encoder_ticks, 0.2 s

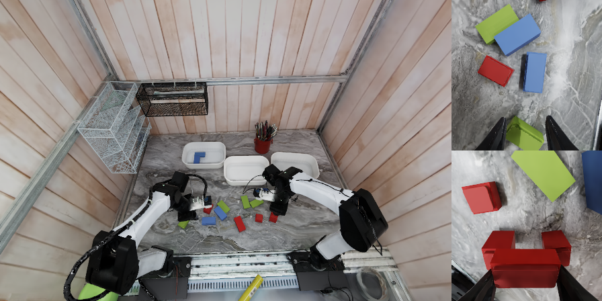R joints 31 88 57 -61 0 -35, 208 -177 71, -3 -1 -100, 92 -39 -3, 63. L joints -17 72 45 -55 20 65, 189 188 86, 2 -36 -93, -99 -11 2, 42. Camera -121 48 897, 63 0 -78, -3 -100 -2
2406,3050,2699,1356,2050,1650,63,1859,2866,2555,1422,2271,2787,42

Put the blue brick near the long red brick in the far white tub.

2405,3051,2699,1358,2051,1658,22,1849,2854,2525,1447,2300,2819,43
